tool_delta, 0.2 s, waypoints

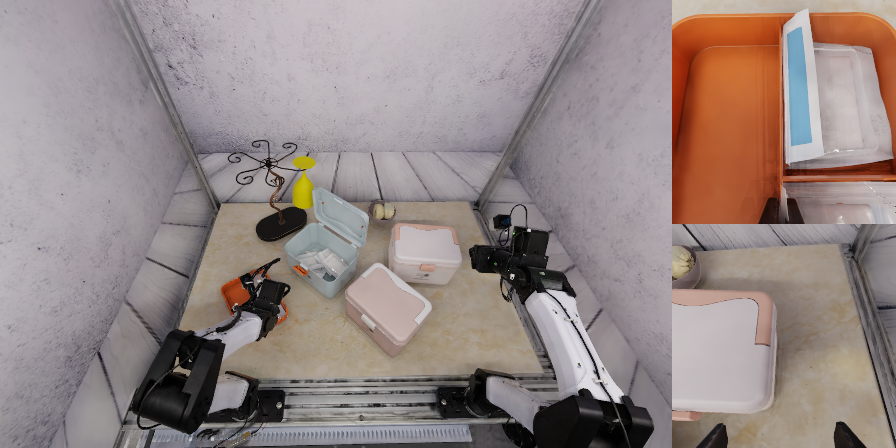R 420 655 457, 4 65 76, 100 0 -5, 61. L -249 860 389, -40 75 53, 83 6 55, 2. Camera 900, 1 76 65, 100 -1 0

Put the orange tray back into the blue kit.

R500500500500500500501 L539494452502497502498
